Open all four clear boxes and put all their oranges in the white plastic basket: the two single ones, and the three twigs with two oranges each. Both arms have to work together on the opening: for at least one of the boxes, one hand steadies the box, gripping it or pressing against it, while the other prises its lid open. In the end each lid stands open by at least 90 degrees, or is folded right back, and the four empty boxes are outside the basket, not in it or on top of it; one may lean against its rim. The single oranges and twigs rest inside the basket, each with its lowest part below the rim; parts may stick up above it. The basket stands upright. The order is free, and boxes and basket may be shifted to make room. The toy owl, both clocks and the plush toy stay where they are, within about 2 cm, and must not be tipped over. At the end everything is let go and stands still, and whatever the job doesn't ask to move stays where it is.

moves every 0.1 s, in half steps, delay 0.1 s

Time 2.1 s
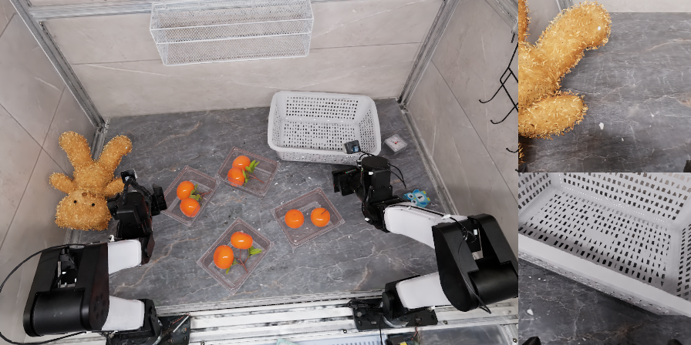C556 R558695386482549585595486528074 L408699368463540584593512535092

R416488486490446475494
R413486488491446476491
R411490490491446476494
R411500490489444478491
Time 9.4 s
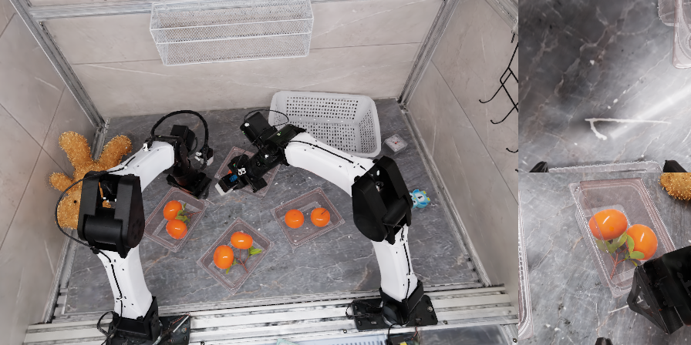C556 R475686358429567478442464573000 L448712375510599508587495451068

L484488503507496502500
L489468512507496502500
L494450518505496503500
L490422513506492501500
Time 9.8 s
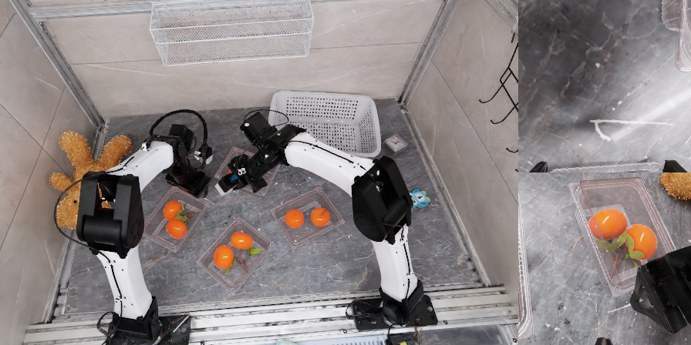C556 R475686358430567478442464573000 L447712376510599508587495451068

L483404504506488498500
L477410485500486497500
L461424462498474488500
L452440451499464480500
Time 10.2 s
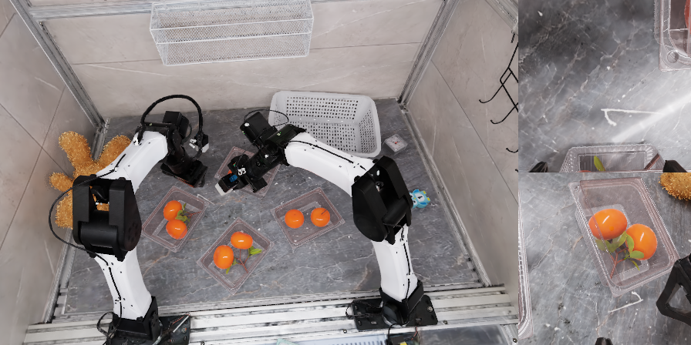C556 R475686358430567478442464573000 L445699378511599512589495455068

L449454441500456474505
L452466436497452471505
L464472437497452468505
L470474442499452467500
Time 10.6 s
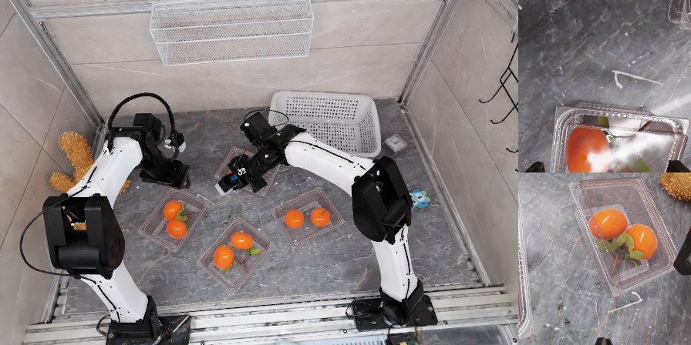C556 R475686358430567478442464573000 L437693370519597515595486473073

L475474441501452466500
L477474447503452466500
L481476446505452465505
L484480449506452467505
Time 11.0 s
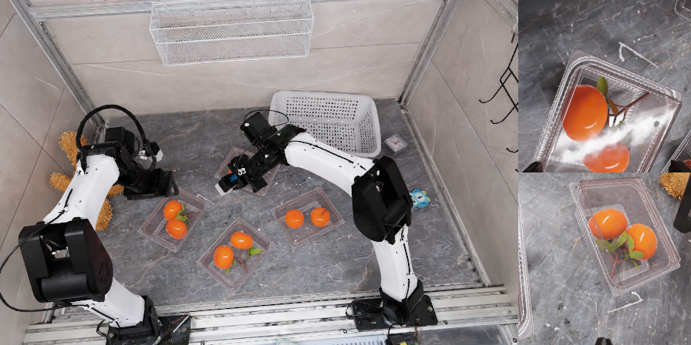C556 R475686358430567478442464573000 L430690358530593521595470499077

L488482448505452465505
L492484449505454465500
R483504514 L495488453506454464500
R467508527 L498490453506454464500
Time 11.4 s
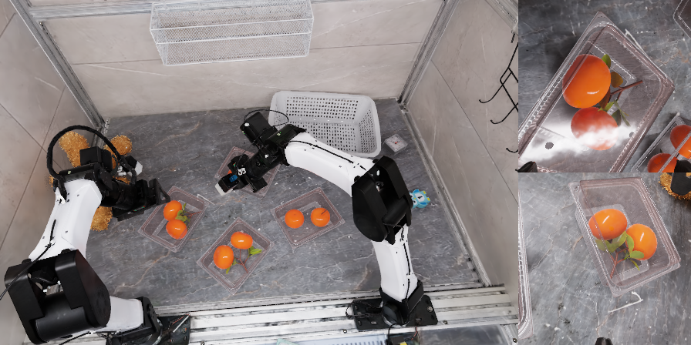C556 R475685359429567478443463573000 L427688349537588530587456521081

R450520540 L500492453506456464505
R446544539495500494500 L505494455508456462505
R447562533490500490500 L506498457508456462505
R452562524490500490500 L510500461509460464500
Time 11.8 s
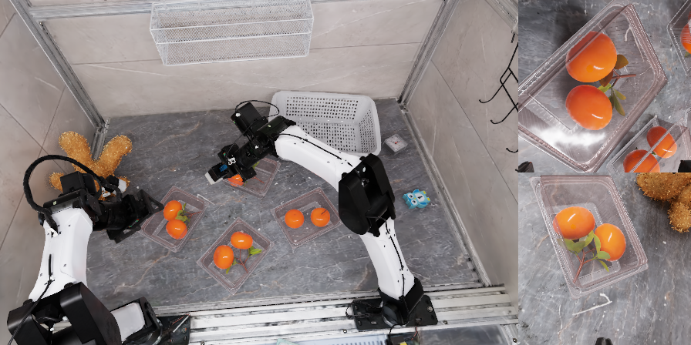C556 R466685367427565481444458571000 L426688341542581540574444537086

R468550508490500490500 L509498477507470471500
R474546500490500490500 L510498484507474474500
R477542501491500492500 L509500485508478475500
R476544502491502492500 L507504484507478477500
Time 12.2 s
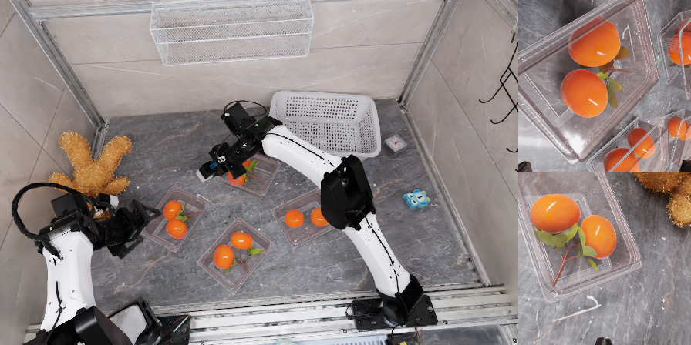C556 R460689372427566481444458571000 L427689335545574550558433547088

R480550498490502490500 L509500485506480479500
R488546492488502492500 L508498494506486485500
R490540490488500492500 L506498495505488488500
R491538492491500492500 L503502495505488488500
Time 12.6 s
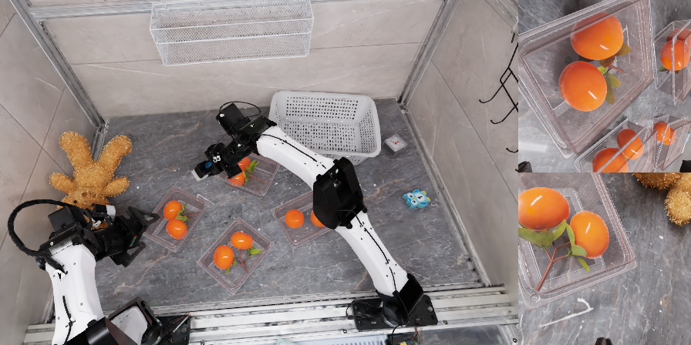C556 R457692374427566481444459572000 L428690333545571555550429550088

R486538493491500492500 L504504492504488486500
R488544492491500492500 L505504491504488486500
R487546490491500492500 L506504492504488486500
R493544488488500492500 L506502495505490488500
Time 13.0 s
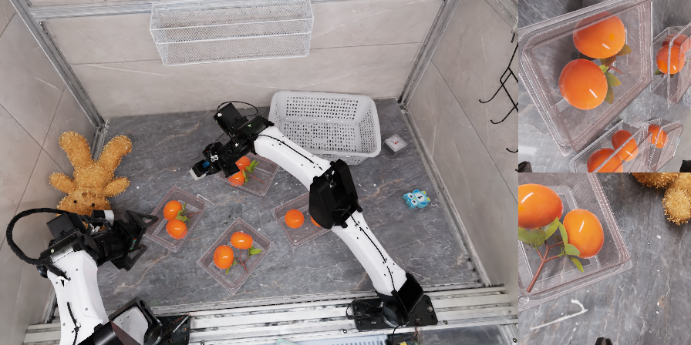C556 R455694375427566481444458571000 L428690331545568558544426552088

R496538488489500493500 L506500498505492491500
R497532487491500492500 L504498502504496492500
R499528486491500492500 L503498503503496495500
R499528486491500492500 L501500502503498495500
